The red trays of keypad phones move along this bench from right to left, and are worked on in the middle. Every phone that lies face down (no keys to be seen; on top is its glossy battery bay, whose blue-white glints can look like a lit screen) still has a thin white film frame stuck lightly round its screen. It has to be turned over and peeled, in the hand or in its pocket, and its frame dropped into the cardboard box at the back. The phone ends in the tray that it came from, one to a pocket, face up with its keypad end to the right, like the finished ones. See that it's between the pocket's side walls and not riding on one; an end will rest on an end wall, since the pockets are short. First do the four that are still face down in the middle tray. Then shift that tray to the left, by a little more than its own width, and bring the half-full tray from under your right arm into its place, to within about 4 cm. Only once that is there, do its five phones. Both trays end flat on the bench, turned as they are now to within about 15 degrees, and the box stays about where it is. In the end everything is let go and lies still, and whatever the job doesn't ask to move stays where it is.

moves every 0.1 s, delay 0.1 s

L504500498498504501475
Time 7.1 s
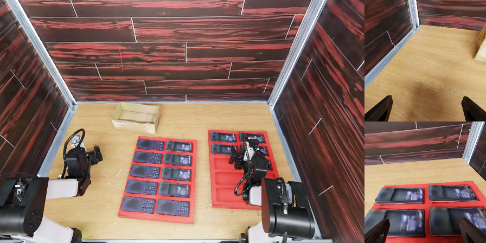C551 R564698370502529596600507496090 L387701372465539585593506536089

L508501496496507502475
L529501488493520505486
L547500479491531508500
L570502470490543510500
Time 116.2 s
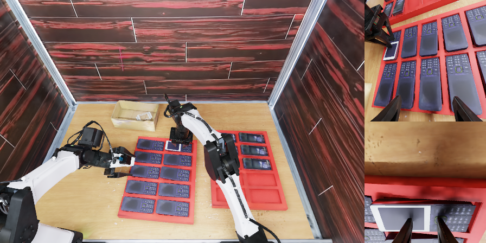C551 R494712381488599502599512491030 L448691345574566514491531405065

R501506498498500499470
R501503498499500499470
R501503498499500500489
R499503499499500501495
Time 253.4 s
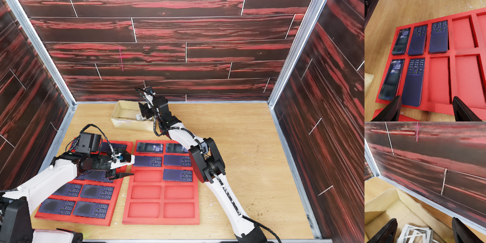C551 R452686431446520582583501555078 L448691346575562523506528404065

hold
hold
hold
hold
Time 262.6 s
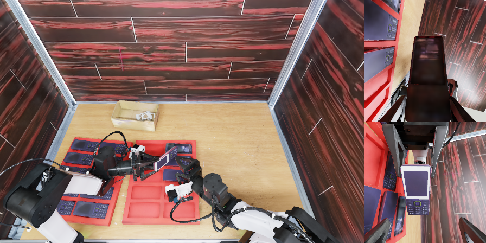C551 R491681340430516570502403524088 L474686344598510517505404526054

R466496525504498501500 L498480500507500495490
R471496522503499502500 L498481501508500496490
R478498517 L498481501508500496490
R488499507 L499483500507499496490
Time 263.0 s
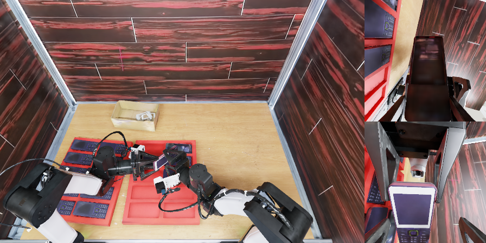C551 R481681348429515569500402521088 L474684344598508517504404527054

R494500502 L499486500506500497490
R498500499 L500489499505500498490
R499501499 L500492499503500499490
R499502498 L500496500
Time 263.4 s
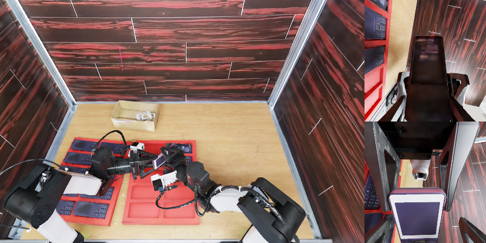C551 R479681350429513569501402520088 L474681344598505517501402522054

R499502498
R499503499
R499504499 L500502500
R500504499 L500502500
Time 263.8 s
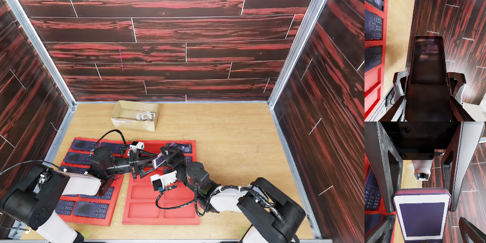C551 R479680349428512569502402519088 L474680344598504517500402521054

R500502499 L500502500
L500502500
hold
hold
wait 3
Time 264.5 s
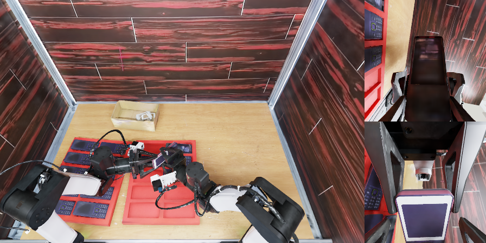C551 R478681349428513569501402519088 L474680344598504517500402521054

hold
hold
hold
hold
R501501499499500499460
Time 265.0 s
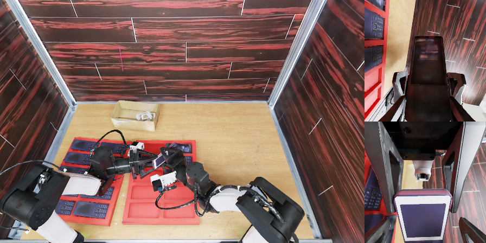C551 R478681349428513569501402519088 L474680344598504517501402522054

R501501499499500499460
R501501499499500499460
R501500500500500500460
R501500500500500500460
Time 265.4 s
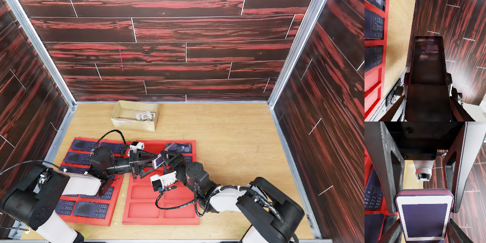C551 R478681349429513569501402520053 L474680344598504517501402521054

R501500500500500500460
hold
hold
L500500500500500500523
L500500500500500500523
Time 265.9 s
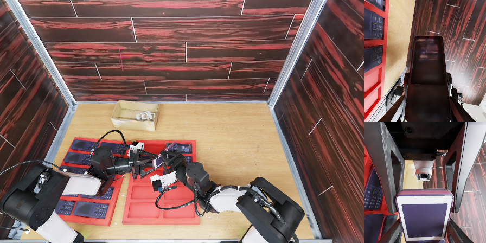C551 R478681349429513569501402520053 L474680344598504517501402521054

L500500500500500500521
R499497501
R499495501
R498495501
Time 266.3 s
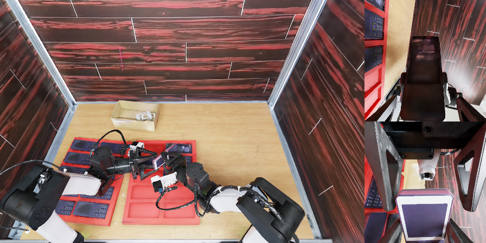C551 R479683349429515569500402521053 L474680344598504517501402521075

R499495501 L499500500
R499495501 L498500500500501500500
R499495501 L485500497500502500500
R499495501 L471499495500503500500
R499495501 L458500493501499501500
R499496501500500501490 L454500490502496501500
R499498501493500500490 L448506492511488506500
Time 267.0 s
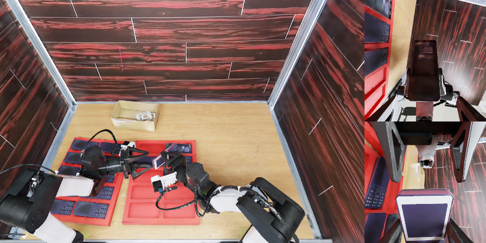C551 R479682349429514569500402520053 L464680345598504522500402520075

R498498500487501499490 L443511496520482511500
R494500499475502497490 L435515500531476522500
R491508498465502494490 L430517503539473531500
R484519495455504489490 L427520505541473541500
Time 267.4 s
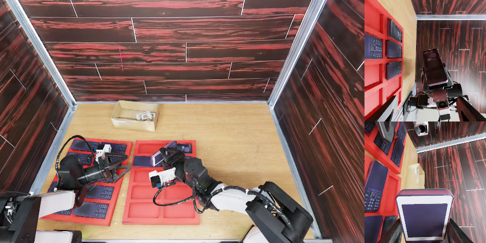C551 R477676350429518568503404529053 L443681344589508545509400498075

R479532490447504484490 L425526506538473547500
R477541484443506479490 L425531506530476553500
R479550482440508474490 L425534504523478556500
R484557477440512469490 L437530502517488558489
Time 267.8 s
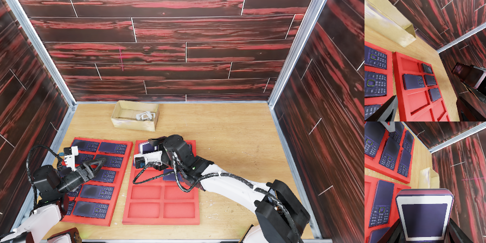C551 R466669353432545558502422563053 L417683347562517576557423471075

R489557473440514467490 L446524502512496559489
R494563470444516465490 L467514502510510560493
R499569468448517463490 L481512499508519561500
R508581466456514464490 L494513496505527558500
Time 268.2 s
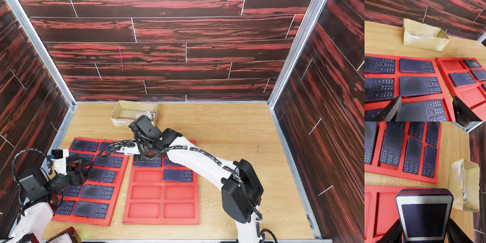C551 R452676354450579535499459591053 L401688348542534584590473466065

R514587466463510466490 L498514494503532556500
R523582467471506471490 L501513493500532548500
R522569473478504477490 L504512493499531540500
R520547478484502483490 L505511492497523526500
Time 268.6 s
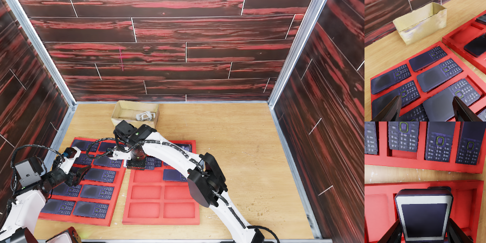C551 R450698351475596513502487599053 L398688349540551576579524443065

R515531482489500488490 L505509492497515515500
R512519484491500491490 L504507493497509507500
R511515485492499493490 L504503496497505503500
R511514485492499493490 L504500499498503500500
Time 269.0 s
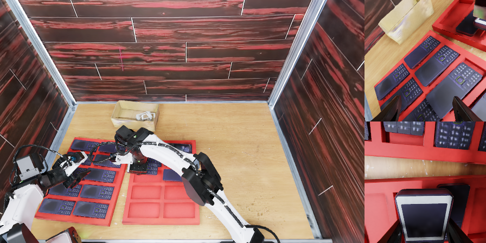C551 R452704349481598508503492600053 L399691347541559570564536432065

R511515485492499493490 L503499500
R511515485492499493490 L502499500
R511515485493499492490 L502499500
R510514487493499493490 L502499500
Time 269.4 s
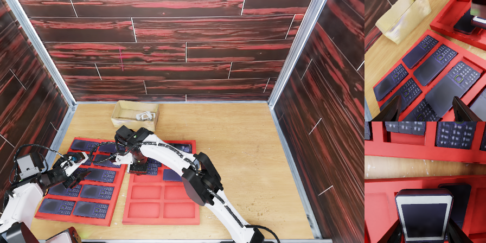C551 R452705349482598507502493600053 L399691347541561568562536430065

R508512489494499494490 L502499500
R506506493496500496490
R503500497
R500497500
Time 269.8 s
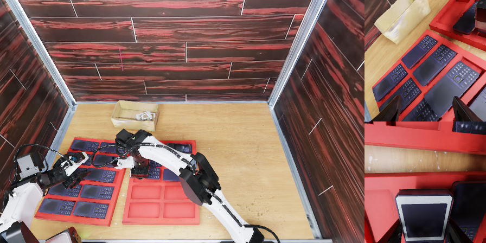C551 R454709346487599501502499600053 L399691347542561568562535430065

R499497501
hold
hold
hold
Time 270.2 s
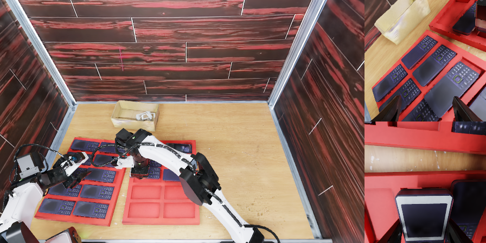C551 R454708346487599501502499600053 L400691347542561568562535430065

hold
hold
R499500498501499500490
R498500496
R498500495
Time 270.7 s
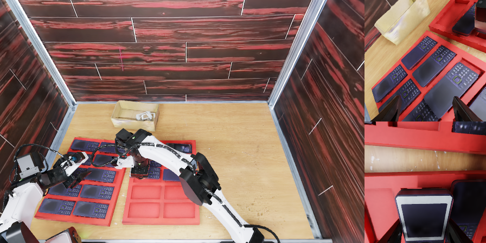C551 R454708345487599501502499600053 L400691347542560568562535430065

R500501496
R502503498500499499490
R502504501
R502507502500500499490
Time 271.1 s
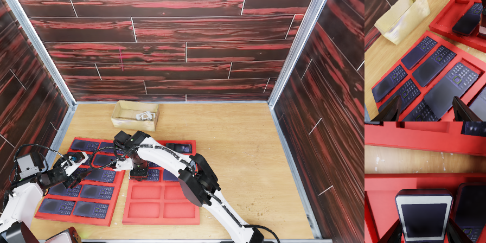C551 R454708344488599500501500600053 L400691347542560568562535430065

R502512502499500498490
R502516502
R502519502498500497490
R501515502
R501511502
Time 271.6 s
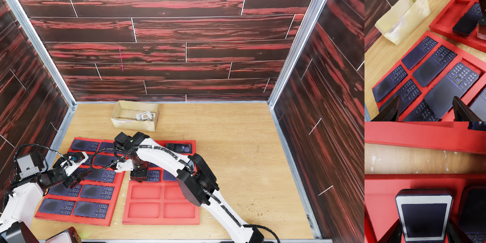C551 R454711343490599499501501600053 L400691347542560568562535430065

R501511502
R501511502
R501511502
R501511502
R501510502
R501510502
R501510501
R501508500
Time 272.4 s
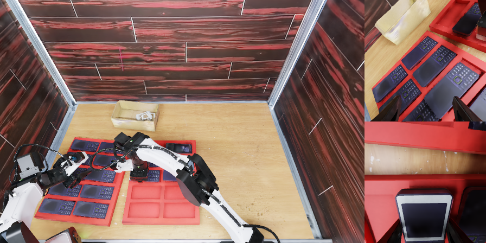C551 R454711344490599499501501600054 L400691347542560568562535430065

R501508500
R501508500
R501501500500500500490
R501495500501499501490
R501488500501499502490
R501482500502499503490
R501483500502499503490
R500483499502499503490
R500483500502499503490
R500483500502499503490
R501483500502499503490
R500483500502499503490
R500483500502499503490
R500484500502499503490
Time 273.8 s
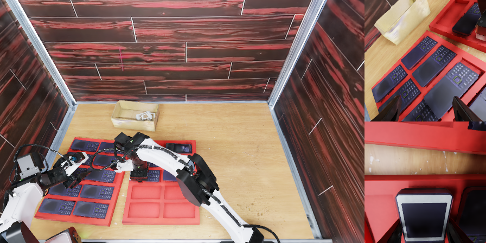C551 R454711344489599500501500600054 L400691347542560568562535430065

R500485500502500502490
R499488500
R499494501
hold
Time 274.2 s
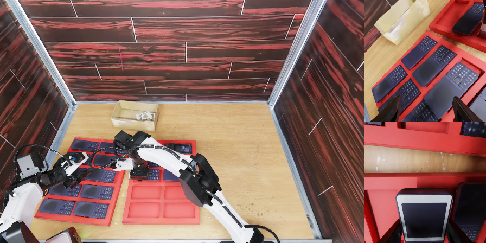C551 R454708344487599501500499600054 L400691347542560568562535430065

hold
hold
hold
R501502500
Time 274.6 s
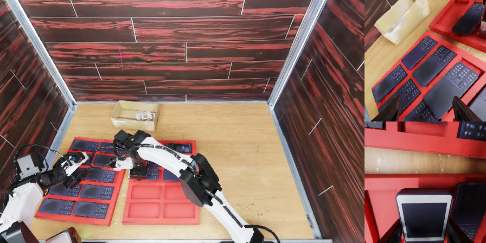C551 R453707344486599502500498600054 L400691347542560568562535430065

R501503500
R502503500
R502503500
R501503500
R501503500
R501503500
R501503500
R501503500
R501503500
R500503500
R500503499
R501503500
R502503502
R502505502
R501507501
R501512500498500498490
R501517500497500497490
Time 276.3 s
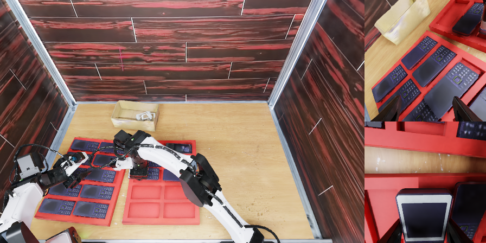C551 R454707344487599502500498600054 L400691347542560568562535430065

R501520500497500497490
R500520501497500497490
R499514501
R499509501
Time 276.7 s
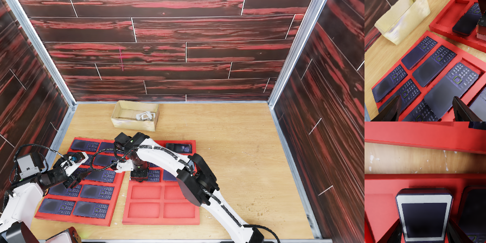C551 R454712344490599500500500600053 L400691347542560568562535430065

R499506501
R499504501
R499504501
R499504501
R499504501
R499504501
R499504501
